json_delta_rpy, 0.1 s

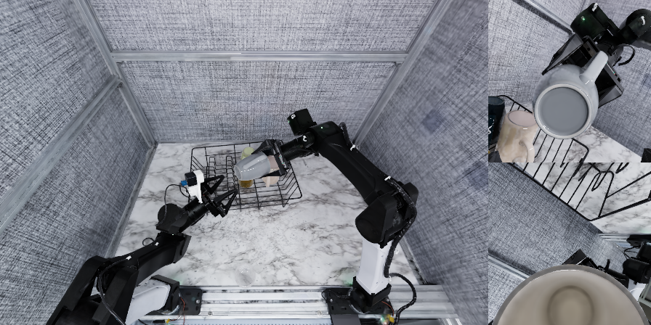R 359 10 281, -9 86 -51, -77 -38 -52, 79. L 283 119 270, 59 -78 22, -79 -50 36, 95. Camera -61 65 795, 64 0 -77, 0 -100 0

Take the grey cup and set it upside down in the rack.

{"right": {"position": {"x": -0.3, "y": -0.2, "z": -0.4}, "rotation": {"roll": 0.2, "pitch": 0.1, "yaw": -0.1}, "grip": 0.40}}
